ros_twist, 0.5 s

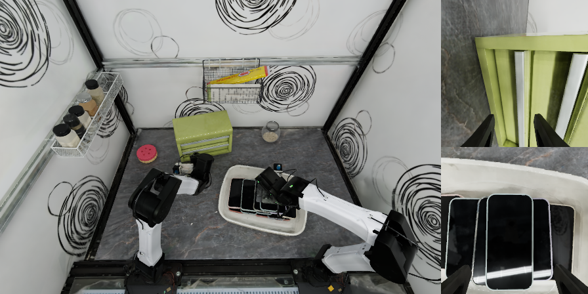R 255 -154 126, 48 -8 -87, -14 -99 2, 93. L 475 170 82, 89 21 -40, 40 5 91, 42. Camera -126 64 887, 64 -1 -77, -2 -100 0

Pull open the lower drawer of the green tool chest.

right_twist: {linear: {x: 0.001, y: 0.001, z: 0.000}, angular: {x: 0.00, y: 0.00, z: 0.00}}
right_gripper: {position: 0.094}
left_twist: {linear: {x: 0.016, y: -0.008, z: -0.022}, angular: {x: 0.00, y: 0.00, z: 0.00}}
left_gripper: {position: 0.040}
